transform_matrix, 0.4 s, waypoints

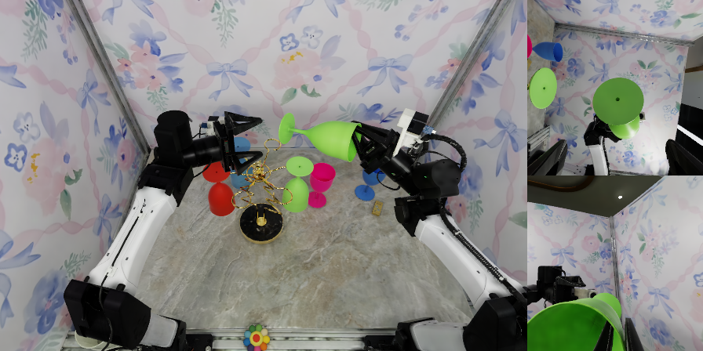R 356 -130 483, 52 75 41, 85 -52 -12, 12. L 365 86 443, 38 -92 -5, 13 0 99, 92. Camera -110 62 902, 62 1 -78, 1 -100 -1
right matrix: -0.124 0.848 0.516 0.356 -0.410 -0.517 0.751 -0.130 0.903 -0.118 0.412 0.483; gripper: 0.012
left matrix: 0.917 0.128 0.379 0.365 0.382 -0.002 -0.924 0.086 -0.118 0.992 -0.051 0.443; gripper: 0.092

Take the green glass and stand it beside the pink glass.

right matrix: 0.111 0.578 0.808 0.381 -0.387 -0.724 0.571 -0.185 0.915 -0.376 0.143 0.444; gripper: 0.000
left matrix: 0.918 -0.174 0.356 0.363 0.290 -0.317 -0.903 0.072 0.269 0.932 -0.241 0.428; gripper: 0.093
